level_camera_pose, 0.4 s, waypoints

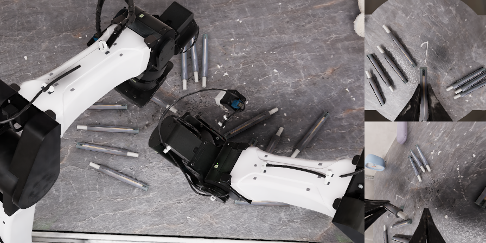R 18 780 277, -12 69 72, 74 55 -40, 0. L -84 759 338, -19 97 13, 55 0 83, 13. Camera 838, 0 94 33, 100 0 0
R504695319488569572574555460000 L479690334481597513555500583013

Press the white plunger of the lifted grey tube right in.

R502693320485566574572558462000 L479690335479597513556501583000
